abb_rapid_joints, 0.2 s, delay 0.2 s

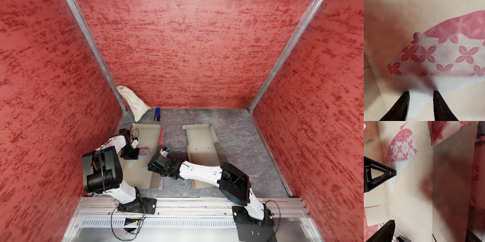R joints 71 129 95 -16 1 75, 192 243 55, 24 61 -75, 1 -78 -63, 75. L joints 21 95 54 -49 0 18, 249 403 18, -1 0 -100, 6 -100 0, 30. Camera -43 67 800, 63 4 -77, 8 -100 1
T_ROB_R: MoveAbsJ [70.9,128.7,95.3,-15.6,1.1,75.5], vmax, fine, tool0;
T_ROB_R: g_MoveTo 74.9;
T_ROB_L: MoveAbsJ [21.4,95.3,54.2,-49.0,-0.5,18.0], vmax, fine, tool0;
T_ROB_L: g_MoveTo 30.2;

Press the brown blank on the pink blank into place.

T_ROB_R: MoveAbsJ [71.9,131.1,104.3,-21.6,2.0,75.5], vmax, fine, tool0;
T_ROB_R: g_MoveTo 76.1;
T_ROB_L: MoveAbsJ [21.6,95.8,51.7,-46.0,0.1,18.3], vmax, fine, tool0;
T_ROB_L: g_MoveTo 30.0;
